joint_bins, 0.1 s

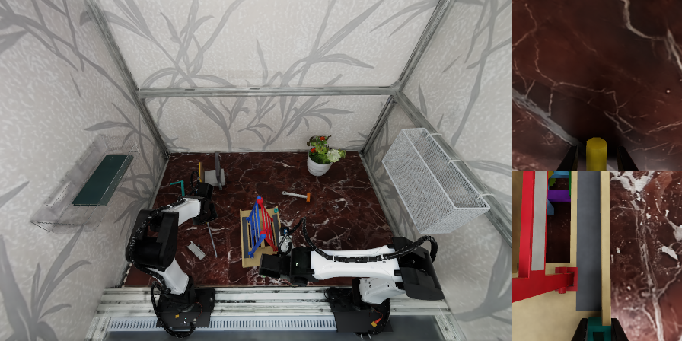R joints 80 86 55 -52 28 74, 122 -48 94, 49 4 -87, 9 -100 0, 16. L joints -8 97 50 -28 -8 -29, 324 284 14, 27 11 -96, 37 -93 0, 29. Camera -119 46 888, 64 1 -77, 0 -100 -1

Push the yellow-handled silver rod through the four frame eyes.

128 128 128 128 128 128 20 128 128 128 128 128 128 58
